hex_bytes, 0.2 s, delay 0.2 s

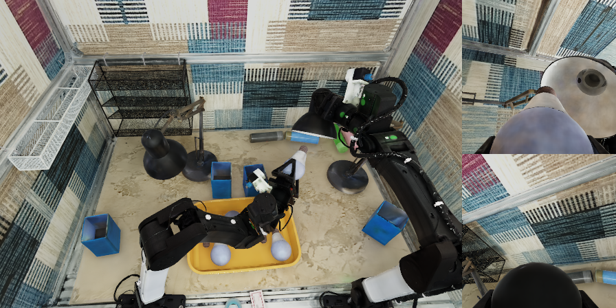R 267 471 614, -33 20 92, 87 45 21, 59. L 186 624 476, 50 -18 85, -31 -95 -2, 64. Camera 886, 0 76 65, 100 0 0

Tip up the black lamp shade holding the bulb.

82A7FC8167B873D8FA9218008008008008008005E6
